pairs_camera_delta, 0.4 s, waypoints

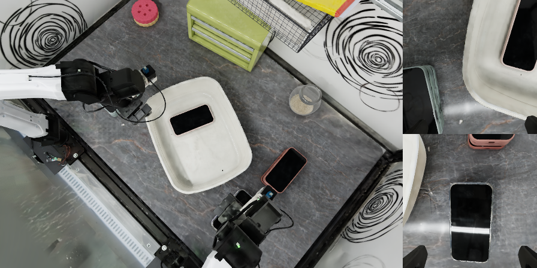R 114 225 730, 18 3 98, 74 66 -15, 93. L -195 -98 806, 25 2 97, 65 73 -19, 93. Camera 902, 0 -24 -97

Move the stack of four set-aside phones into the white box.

R: position x=-35 y=+40 z=+20 rotation rx=-2.1 ry=-1.5 rz=+0.7 grip=+1 | L: position x=-65 y=-9 z=+0 rotation rx=+0.0 ry=-1.8 rz=-5.8 grip=+1
